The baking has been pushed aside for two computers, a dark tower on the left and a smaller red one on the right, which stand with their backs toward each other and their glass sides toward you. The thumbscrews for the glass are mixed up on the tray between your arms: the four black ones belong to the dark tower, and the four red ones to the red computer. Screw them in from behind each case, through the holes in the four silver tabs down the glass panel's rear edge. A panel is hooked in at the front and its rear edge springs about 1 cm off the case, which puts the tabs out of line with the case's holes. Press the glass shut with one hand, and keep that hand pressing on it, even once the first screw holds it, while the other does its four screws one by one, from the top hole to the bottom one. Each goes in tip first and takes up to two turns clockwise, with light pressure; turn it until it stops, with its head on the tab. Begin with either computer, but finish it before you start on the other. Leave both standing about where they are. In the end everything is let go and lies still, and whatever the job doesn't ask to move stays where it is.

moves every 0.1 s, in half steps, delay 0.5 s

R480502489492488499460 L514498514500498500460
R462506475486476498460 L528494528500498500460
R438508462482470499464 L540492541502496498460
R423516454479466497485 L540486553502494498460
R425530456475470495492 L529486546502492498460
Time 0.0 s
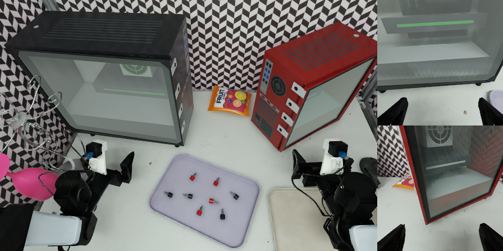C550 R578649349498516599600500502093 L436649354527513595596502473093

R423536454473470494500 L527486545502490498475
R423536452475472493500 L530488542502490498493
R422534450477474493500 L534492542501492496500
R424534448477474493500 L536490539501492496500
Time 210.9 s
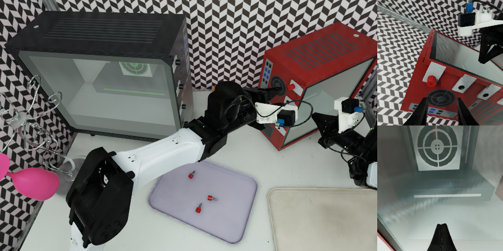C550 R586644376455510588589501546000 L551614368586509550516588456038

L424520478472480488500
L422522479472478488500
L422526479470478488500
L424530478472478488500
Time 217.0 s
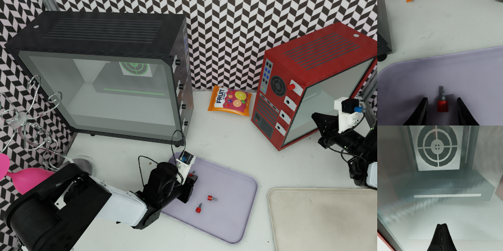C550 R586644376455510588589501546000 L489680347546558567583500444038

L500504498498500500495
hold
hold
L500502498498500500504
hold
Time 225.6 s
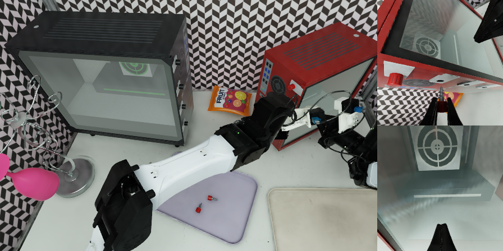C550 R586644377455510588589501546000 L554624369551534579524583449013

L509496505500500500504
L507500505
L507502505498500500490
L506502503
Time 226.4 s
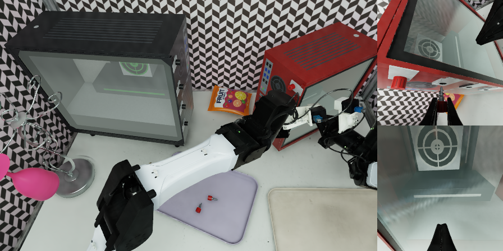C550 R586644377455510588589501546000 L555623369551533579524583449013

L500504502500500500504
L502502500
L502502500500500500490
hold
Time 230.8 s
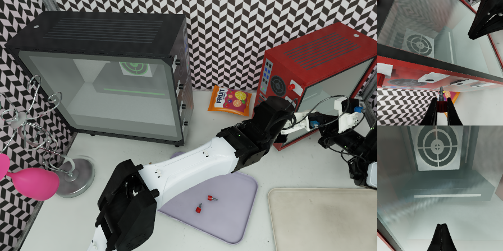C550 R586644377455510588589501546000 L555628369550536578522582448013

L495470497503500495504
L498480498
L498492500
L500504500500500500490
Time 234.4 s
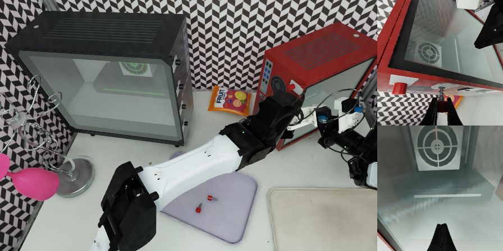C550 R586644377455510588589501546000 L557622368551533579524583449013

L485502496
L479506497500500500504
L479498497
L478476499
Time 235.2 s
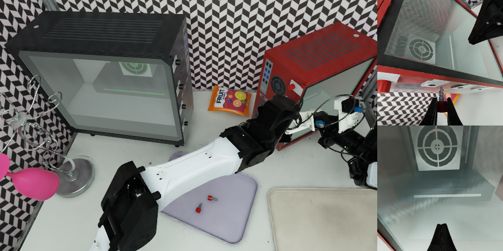C550 R586644377455510588589501546000 L556628368550537578522582448013

L488448504507502491490
L493452505505502491490
R500500502 L495452507505502491504
R500500500 L497452508505500491500
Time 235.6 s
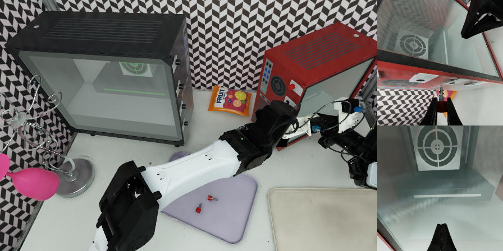C550 R586644377455510588589501546000 L555630367549538578521582447013

L497452508505500493500
L495460507505500493490
L493474505
L492482503502502498504
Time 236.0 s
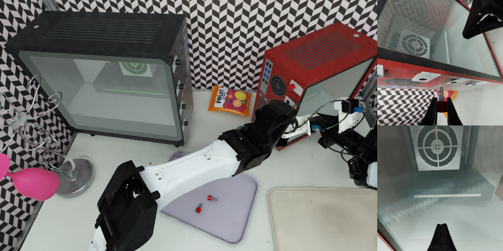C550 R586644377455510588589501546000 L555630367550538578521582447013

L492482503
L492482503502500498490
L492482503
L496484499502502498504
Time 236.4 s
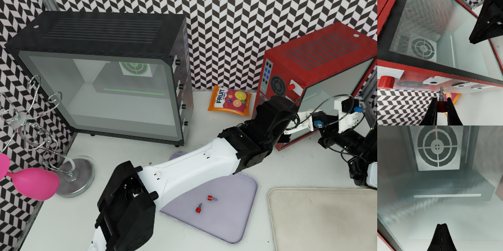C550 R586644377455510588589501546000 L556626367551535579523582449013

L498484498
L497484496
L497486496502500500490
L498492498
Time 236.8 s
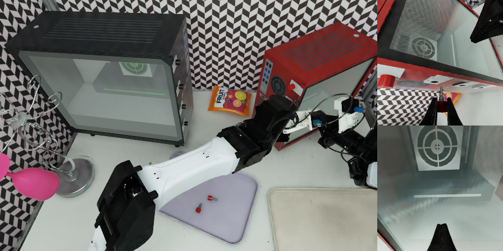C550 R586644377455510588589501546000 L555626368550535579524582448013

L500502500500500502504
L500506500
L500506500500500502490
L500506500
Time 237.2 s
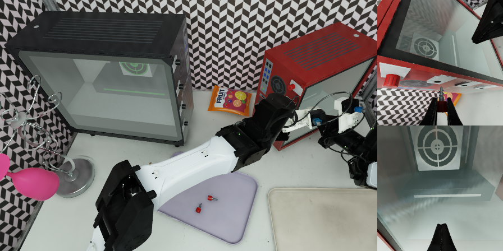C550 R586644377455510588589501546000 L555624368551534579524582449013

L500506500500500502504
L500506500
L500506500500500500490
L500504500
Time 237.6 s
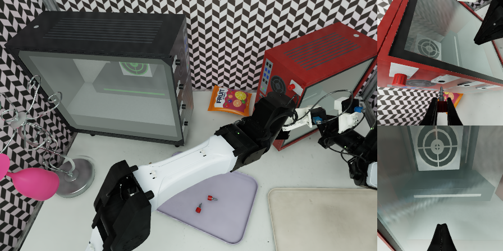C550 R586644377455510588589501546000 L555623368552534579524583449013

L502502500500500500504
hold
L502496502500500498490
L502496502
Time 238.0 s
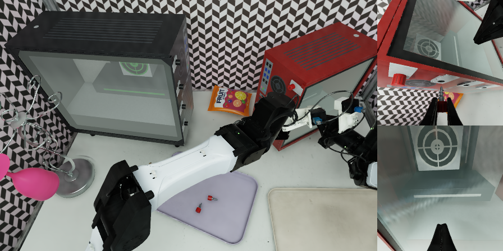C550 R586644377455510588589501546000 L555623368552534579524583449013

L505496503500500498504
L505494507
L505494509
L508496511500498498490
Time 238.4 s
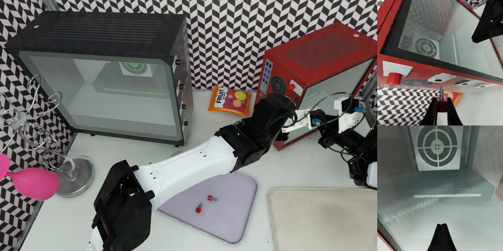C550 R586644377455510588589501546000 L555624368551534579523583449013

L508506511
L508518511498500502504
L505530509497500505500
L505538509495500507490
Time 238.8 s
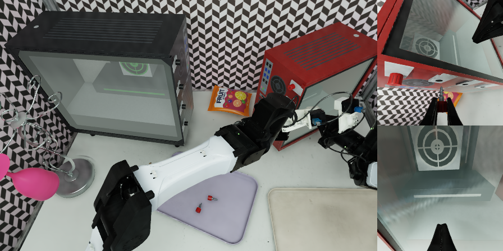C550 R586644377455510588589501546000 L555623368552534579524583449013

L507538509495500507490
L507538509495500507504
L505536507495500507500
L503530504495500507500
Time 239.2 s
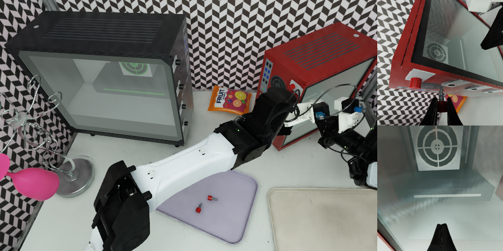C550 R586644377455510588589501546000 L555618368553530580526583451013

L502514500498500502490
hold
L502492500502500498504
L502492500
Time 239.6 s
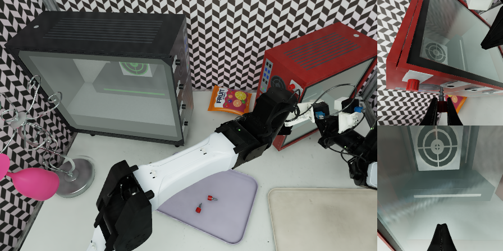C550 R586644377455510588589501546000 L556620369552531579526583450013

L502492500
L502492500502500498490
L502492500
L502492500502500498504
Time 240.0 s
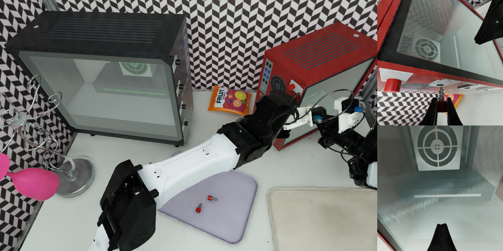C550 R586644377455510588589501546000 L556624370551535579523583449013

L500494500
L500494500502500498490
L500496500
L500498498500500500504
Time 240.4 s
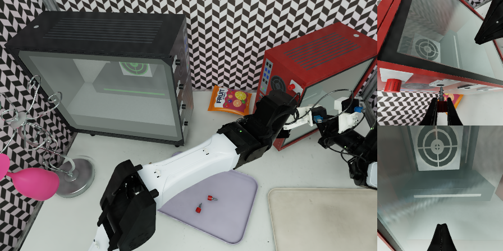C550 R586644377455510588589501546000 L556624370551534579523583449013

hold
L498500498498500500490
L500502500
L502502498498500502504
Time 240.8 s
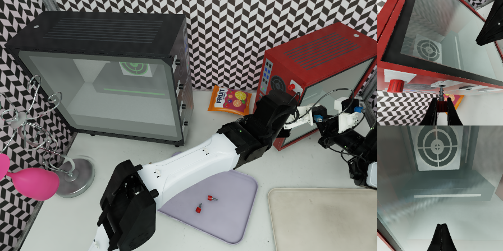C550 R586644377455510588589501546000 L556623370551533579524583449013

L502504498
L502504498498500502490
L502508500
L502508500498500502504
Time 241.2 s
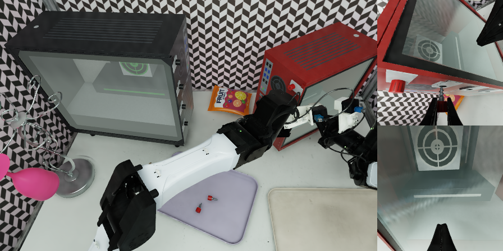C550 R586644377455510588589501546000 L556623370551533579524583450013

L500510500
L500514500
L500512500498500502490
L500512500
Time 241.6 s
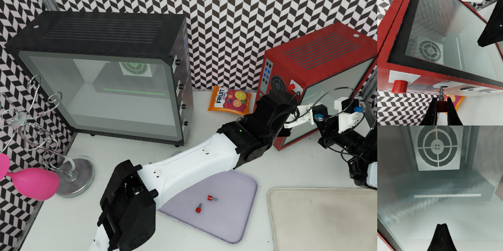C550 R586644377455510588589501546000 L556622370551533579525583450013

L500512500498500502504
L500512500
L500512500
L500512500498500502490
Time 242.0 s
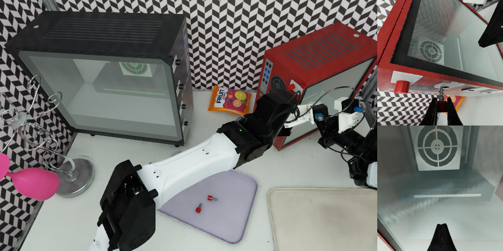C550 R586644377455510588589501546000 L556622370552532579525583450013

L500512500
L500512500498500502504
L500512500
L500512500
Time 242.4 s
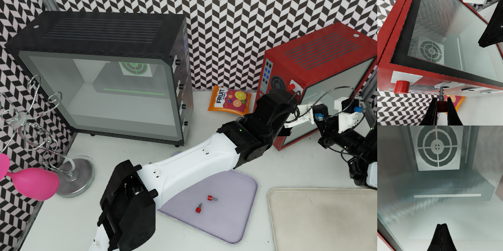C550 R586644377455510588589501546000 L556622370552532579525583450013

L500510500498500502490
L500506500
L500504498498500500504
hold
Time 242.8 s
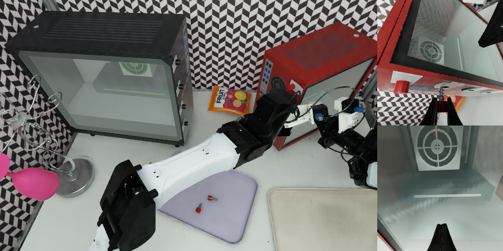C550 R586644377455510588589501546000 L556622370551532579525583450013

L500492500500500498490
L500492500
L500492500500500498504
L502490500
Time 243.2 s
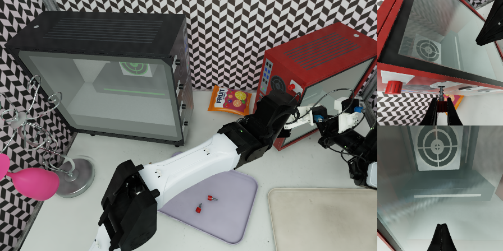C550 R586644377455510588589501546000 L556624370551534579524583449013

L500490500502500498490
L500490500
L500490500502500498504
L502488500
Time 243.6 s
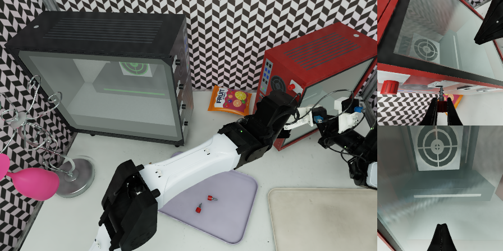C550 R586644377455510588589501546000 L556625370551535579523583449013

L502488498
L502490500502500498490
L500490500
L500490500502498498504
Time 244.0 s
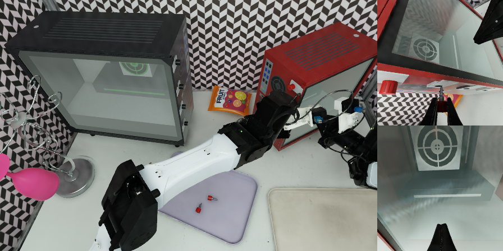C550 R586644377454510588589501546000 L556625370551535579523583449013

L500490500
L500490500
L500490500502500498490
L502490500
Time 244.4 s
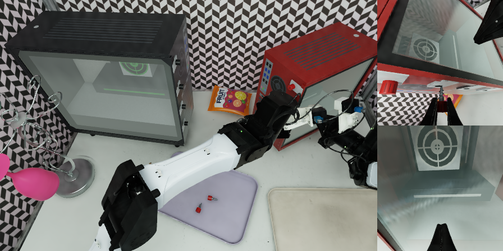C550 R586644377454510588589501546000 L556625370551535579523583449013

L502492500502500498504
L500492500
L500496500
L500498500500500500490
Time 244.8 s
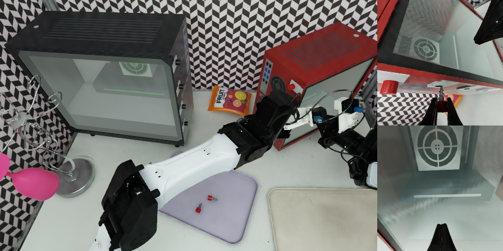C550 R586644377454510588589501546000 L556625370551535579523583449013

hold
L500498498500500500504
R498500502 L502498500
hold
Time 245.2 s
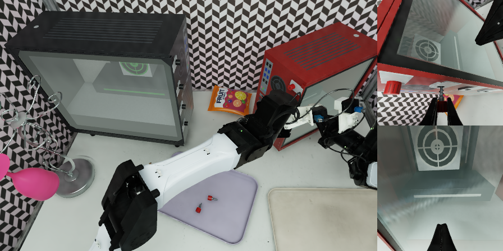C550 R586644377454510588589501546000 L556624370551534579524583449013

L504498499500500500490
L504504499
L506504501498500500504
L508504501
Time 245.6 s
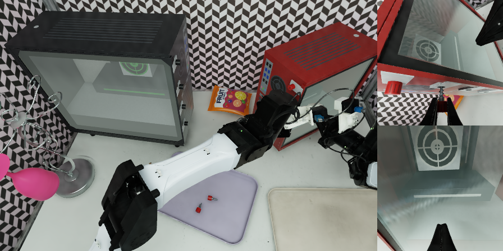C550 R586644377454510588589501546000 L556624370551534579524583449013

L508506503
L510506503500500500490
L513506504
R500500502 L513506504502500498504
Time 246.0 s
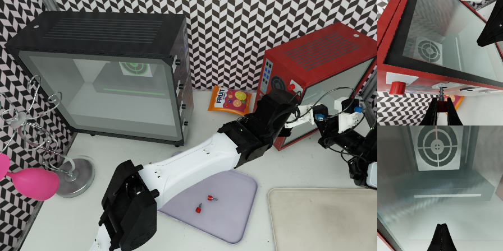C550 R586644377454510588589501546000 L556623370551534579524583449013

L512506502
L510504503502500498490
L510504503
L510504503502502498504
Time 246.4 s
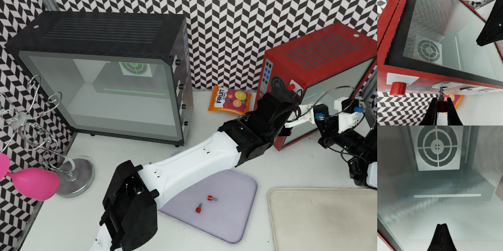C550 R586644377454510588589501546000 L556623370551535579523582448013

L510502501
L506502499502502498490
L504502499
L502502500500500500504
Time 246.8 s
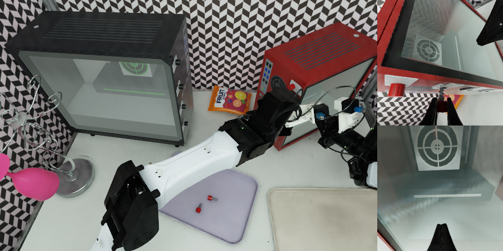C550 R586644377454510588589501546000 L557623371550535579523582448013

hold
L508502499500500500490
L512502498
L516502502500500500504
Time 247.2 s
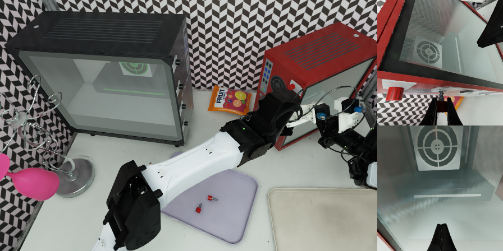C550 R586644377454510588589501546000 L557623371550534579524583449013

L518498501
L512498498500502500490
L505498495
L506498497500504498504
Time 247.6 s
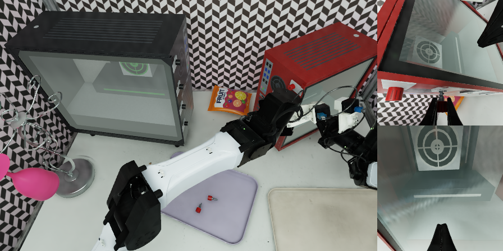C550 R586644377454510588589501546000 L558623371550534580524583449013

L506498497
L505498495
L505498495500504498490
L505498495
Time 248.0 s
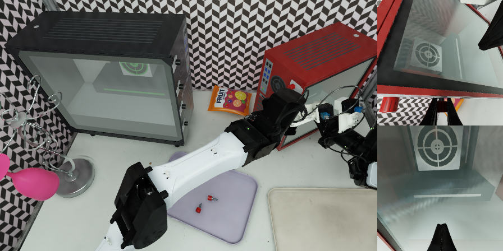C550 R586644377455510588589501546000 L559624372549534580524583450013

L506498497500504500504
L506498497
L505498495500504500490
L506498497
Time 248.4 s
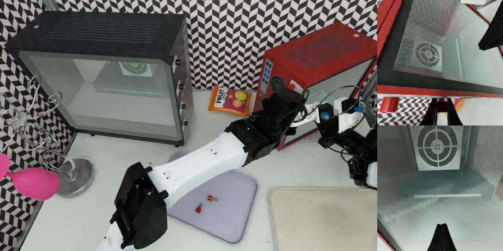C550 R586644377455510588589501546000 L559624372549534580525583450013

L506498497500504500504
L506498497
L504498497500504498490
R498500502 L500498498
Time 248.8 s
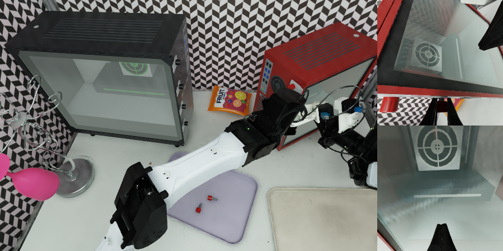C550 R586644377455510588589501546000 L559624372549534580525583450013

L500498498498504500516
L502498498498504500516
L502498498498504500512
L505508491
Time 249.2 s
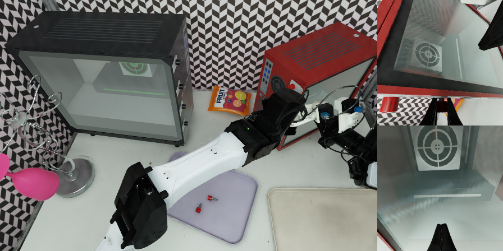C550 R586644377455510588589501546000 L559624372549534580525583450013

L505508491
L505508491
L496508488496504503528
L488510484496504503528
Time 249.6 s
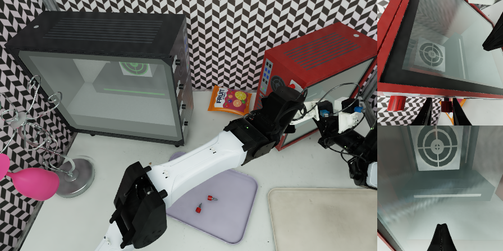C550 R586644377455510588589501546000 L559622373549533581526583451027

L487518478493516491515
L486530472490528483500
L478510485488528471500
L473472498492526459500
L473466508490526457500
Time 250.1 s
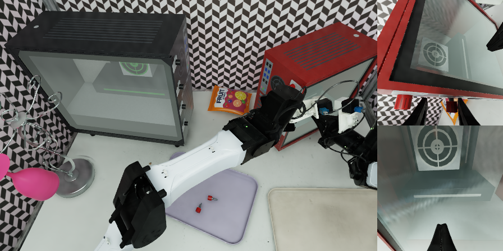C550 R586644377455510588589501546000 L558620373549530582528583452047

L473470508490526455500
L477472505490526455500
L478472503488528455500
L480470503488528455500
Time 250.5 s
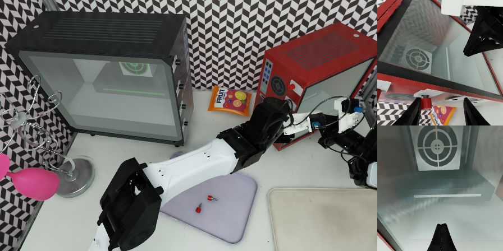C550 R586644377455510588589501546000 L560628368565529571526578444055

L480474505488528455500
L483496506451516450500
L487522508410508446500
L490546512375504445500
